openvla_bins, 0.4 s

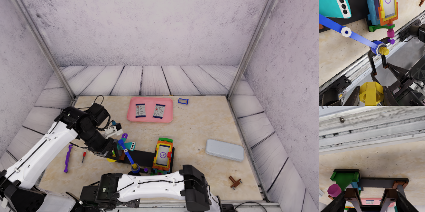R -126 359 678, 8 44 90, -98 -12 14, 68. L -185 207 678, 47 72 51, 78 -6 -62, 29. Camera 892, 0 -66 -75

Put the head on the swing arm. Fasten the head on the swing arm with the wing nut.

128 128 128 128 128 128 77 140 128 127 115 77 109 0
